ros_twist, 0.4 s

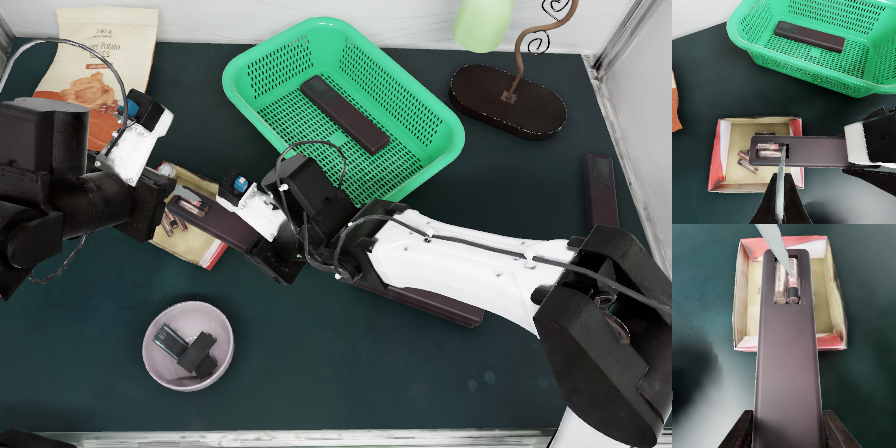R 307 76 80, 33 56 -76, 87 -50 1, 47. L 326 184 194, 62 -36 -70, -49 -87 2, 4. Camera -7 6 728, 47 -5 -88, -1 -100 5

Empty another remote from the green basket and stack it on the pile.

right_twist: {linear: {x: 0.000, y: 0.001, z: 0.001}, angular: {x: 0.00, y: 0.00, z: 0.00}}
right_gripper: {position: 0.000}
left_twist: {linear: {x: 0.002, y: 0.004, z: -0.022}, angular: {x: 0.00, y: 0.00, z: 0.00}}
left_gripper: {position: 0.000}
